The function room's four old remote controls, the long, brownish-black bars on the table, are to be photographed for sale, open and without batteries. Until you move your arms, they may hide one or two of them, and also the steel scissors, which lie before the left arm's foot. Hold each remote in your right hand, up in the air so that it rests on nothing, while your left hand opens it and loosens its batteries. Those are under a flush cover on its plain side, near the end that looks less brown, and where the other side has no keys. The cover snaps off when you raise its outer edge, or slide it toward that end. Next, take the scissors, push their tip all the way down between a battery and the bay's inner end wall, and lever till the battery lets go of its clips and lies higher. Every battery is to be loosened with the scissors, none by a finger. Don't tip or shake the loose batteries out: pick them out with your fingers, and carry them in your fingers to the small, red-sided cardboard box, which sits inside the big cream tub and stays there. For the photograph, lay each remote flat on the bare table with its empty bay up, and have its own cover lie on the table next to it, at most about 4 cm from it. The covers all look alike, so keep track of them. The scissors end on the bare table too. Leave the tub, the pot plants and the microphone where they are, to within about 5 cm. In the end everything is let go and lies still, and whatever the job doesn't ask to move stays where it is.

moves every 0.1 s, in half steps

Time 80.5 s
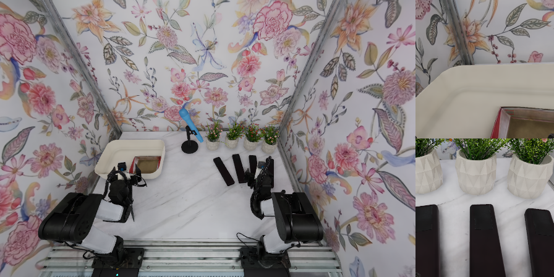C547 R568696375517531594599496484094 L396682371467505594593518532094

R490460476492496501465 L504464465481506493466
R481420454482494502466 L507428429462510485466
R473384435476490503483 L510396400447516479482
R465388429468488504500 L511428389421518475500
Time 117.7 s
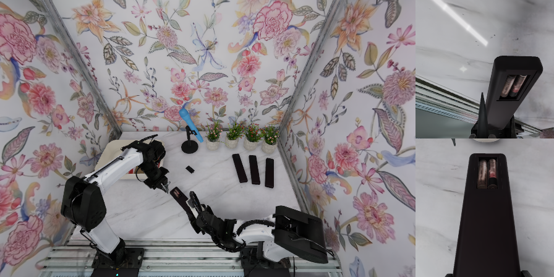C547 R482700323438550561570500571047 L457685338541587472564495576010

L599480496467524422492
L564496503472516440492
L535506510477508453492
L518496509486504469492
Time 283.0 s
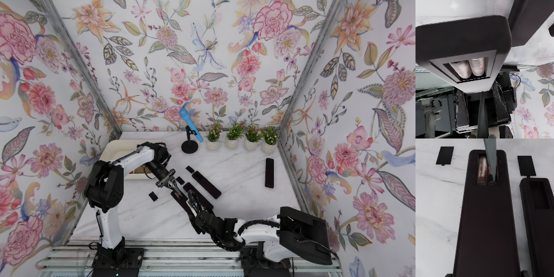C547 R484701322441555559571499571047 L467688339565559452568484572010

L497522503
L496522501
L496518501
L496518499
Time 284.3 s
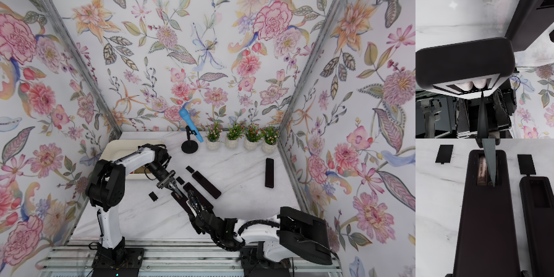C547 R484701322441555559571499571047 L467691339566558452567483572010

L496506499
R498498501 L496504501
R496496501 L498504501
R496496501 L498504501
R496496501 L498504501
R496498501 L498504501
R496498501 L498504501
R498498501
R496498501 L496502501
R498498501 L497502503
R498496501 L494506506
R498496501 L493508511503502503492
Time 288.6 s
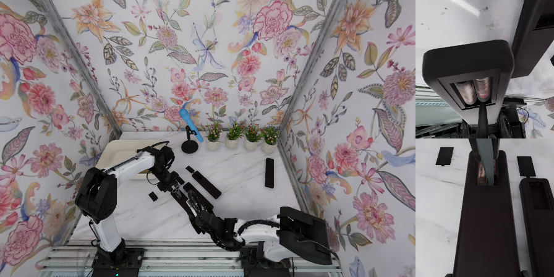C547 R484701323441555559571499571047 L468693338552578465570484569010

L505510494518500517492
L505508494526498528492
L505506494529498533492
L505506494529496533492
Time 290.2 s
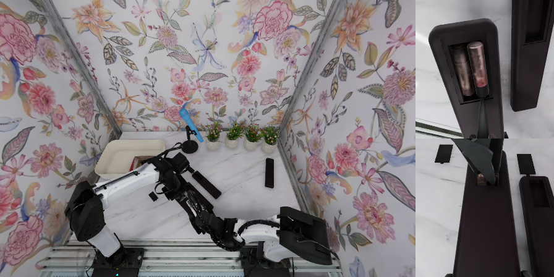C547 R484701322441555559571499571047 L471692335523597496576485563010

L490506507477498482492
L490504507467500470492
L491504505462502466492
R504504501 L496506501459506463492
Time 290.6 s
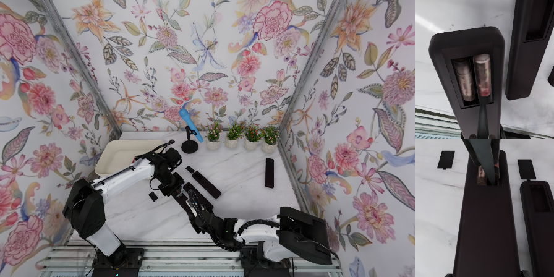C547 R483700323440553560571500571047 L469691337536592484571483568010

R504506499 L499504503456508461492
R504508499 L504490501469508470492
R504506499 L508476498481508481492
R504506501 L507468496491506490492
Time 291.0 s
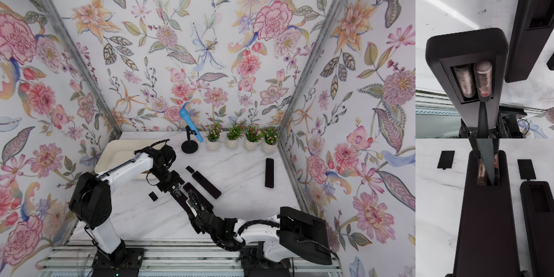C547 R483700323440554560571500571047 L468689338547584472570483569010

R504506499 L503466497492504494492
R504506499 L489478493485502492492
R502504499 L477488488477500488492
R503504501 L478502490468500479492
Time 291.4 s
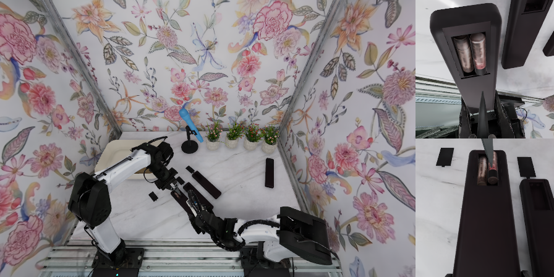C547 R484701323441554559571500571047 L468685337550581470570482569010

L486510494461502470492
L496520495457504465492
L501522497459504463492
L505510496472504471492
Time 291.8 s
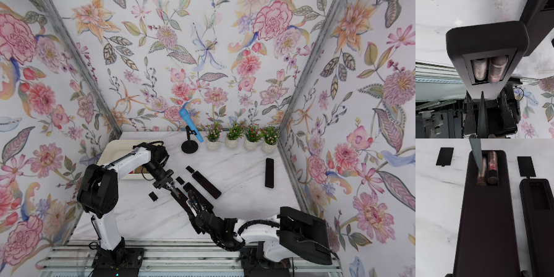C547 R484701323441554559571500571047 L464688338561566456568486572010

L507500496483502478492
L507494496489502487492
L505496496491500492492
L502500499490500495492
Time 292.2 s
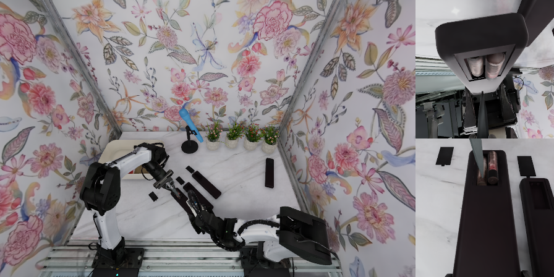C547 R484701323441555559571500571047 L465687337564561454568483571010

L502502499491498497492
L500504500491498499492
L499504498494498500492
hold
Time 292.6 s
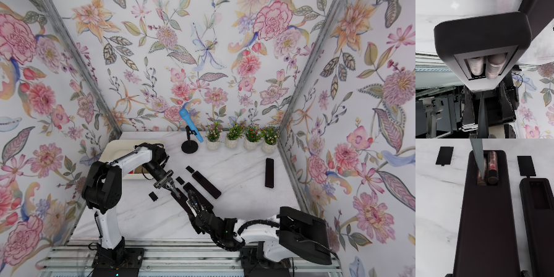C547 R484701323441555559571500571047 L465687337565559452567484572010

hold
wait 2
L498510501
L501520502501500502492
L500524500
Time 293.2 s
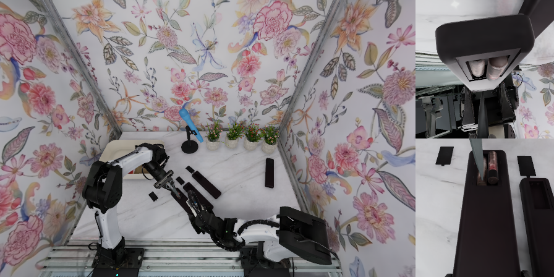C547 R484701323441555559571500571047 L465688337565558452567485572010

L499526498
L499522496
L499518498
L500514500
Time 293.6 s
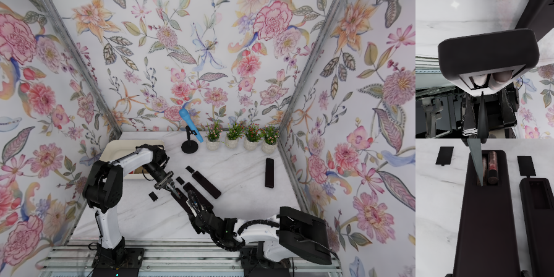C547 R484701323441555559571500571047 L465690337565558452567485572010

L500514500
L499514498
L499512498
L499510498
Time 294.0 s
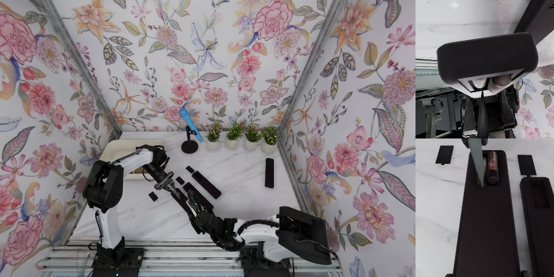C547 R484701322441555559571499571047 L465690337565558452567484572010

L500508500
L500506500
R500496500 L498506501
R500496500 L498504501
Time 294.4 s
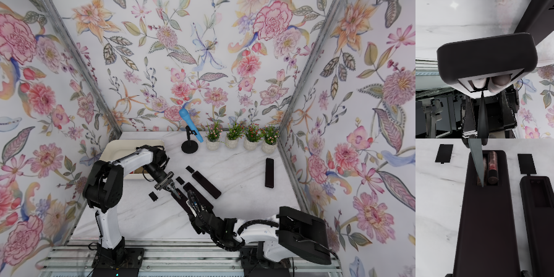C547 R484701322441555559571499571047 L465691337566558452567484572010

R498496501 L498504501
R498496501
R498496501
R498494501
R498494501
R498494501
R498494501
R499494503 L496502501
R499494503 L494506506501502504492
R498494501 L493510511503502503492
R498494501 L494508513509502508492
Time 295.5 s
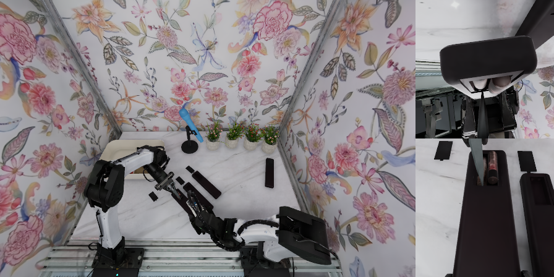C547 R484702322442556559570499571047 L465692337565558451567485573010

R496492501 L494506514517504514492
R497490503 L500502513525502519492
R499494503 L503496510533500523492
R497492503 L505488503538500526492
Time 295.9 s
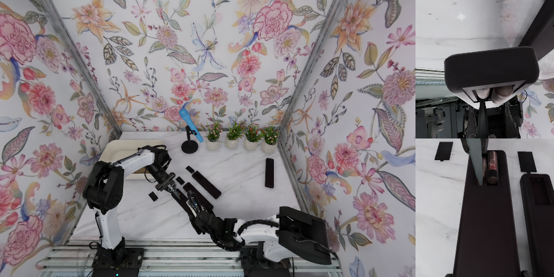C547 R484702322441556559570499571047 L466693337559567454570487571010

R497492503 L509482495535498524492
L506484500524496517492
L505488503516494510492
L503488503507496502492
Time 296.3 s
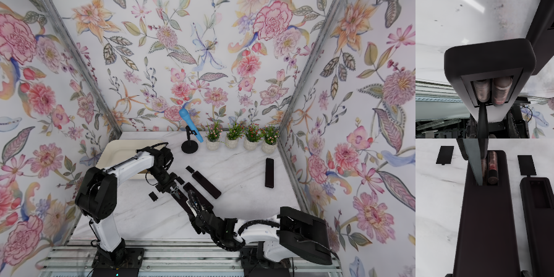C547 R484701322441555559571500571047 L466693336551577462571487570010

L501488504506498498492
L501488504508498498492
L503486503508500498492
L503488503508500498492
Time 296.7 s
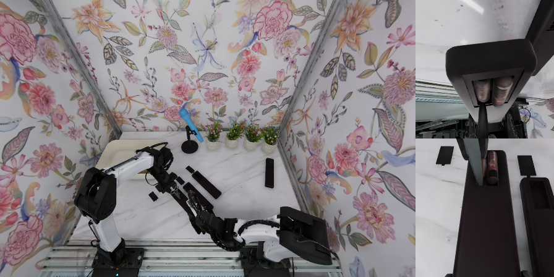C547 R484701322441555559571500571047 L466693336551577463570487570010

L503488503505500496492
L501492504
R501504497 L503494501
R501504497 L502496499
R501504497 L502496499
R501504497 L502496499
R501506497 L502496499
R501506497 L501496497
R501504497 L501496497
R501504497 L501498497
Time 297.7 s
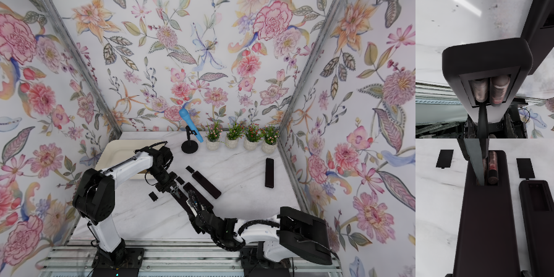C547 R483700323441554560571500570047 L466692337552578465570485570010

R502506499
R502506499
R501506497
R501506497 L501506496
R502506499 L499514492
R502504499 L500514494
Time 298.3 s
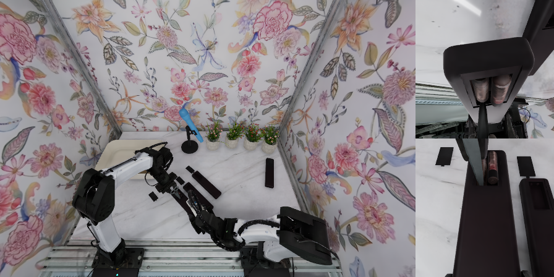C547 R484701322441555559571500571047 L466693336552578465570485570010

L499512496
L503506497509500510492
R498496501 L505506494519500519492
R498496501 L505504494528500529492
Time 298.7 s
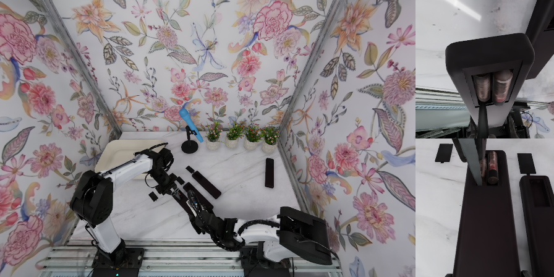C547 R484701322441556559571499571047 L467693335551580467571484569010

R499496503 L505504496529498533492
R499496503 L505504496530496535492
L505506496528494535492
L504506499524494528492
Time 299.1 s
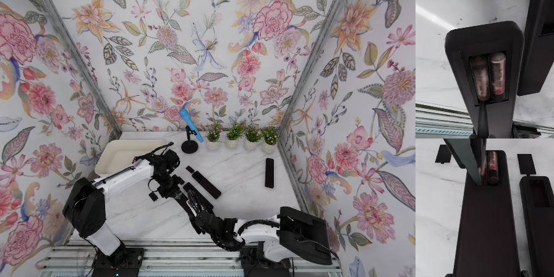C547 R484701322441555559571499571047 L468693334537591481574484565010

L502506499517494522492
L501508502512494517492
L501508502511494515492
L503508501511496515492
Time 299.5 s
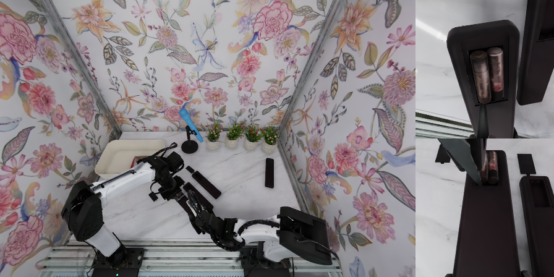C547 R484701322441555559571499571047 L469693333528595489575485564010

L502508499511496513492
L502506499511496513492
L502506499511496513492
L501506502507496510492
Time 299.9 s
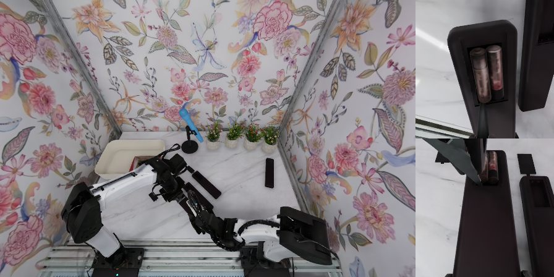C547 R484701322441555559571499571047 L469693333522597494576486563010

L501506502504496507492
L497502505489496493492
L494500508479496479492
L494498506467498469492
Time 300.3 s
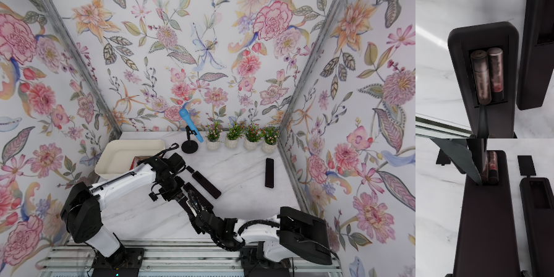C547 R483700323441554559571500571047 L468692334527596491574485566010

L495498506461500464492
R504506499 L499500503459504465492
R504508499 L501500502457506463492
R504508499 L504492499469506474492
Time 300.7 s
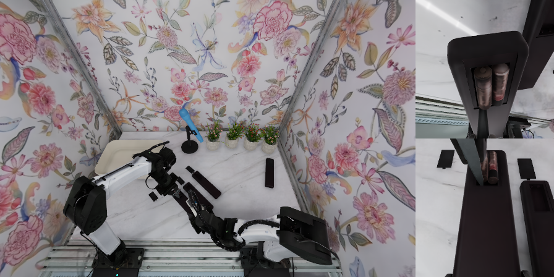C547 R483700323440554560571500571047 L467692336543587477570484569010

R504506499 L505484496480506483492
R504506499 L505476494489506493492
R504506499 L504472499492504496492
R504506499 L502472499493502498492
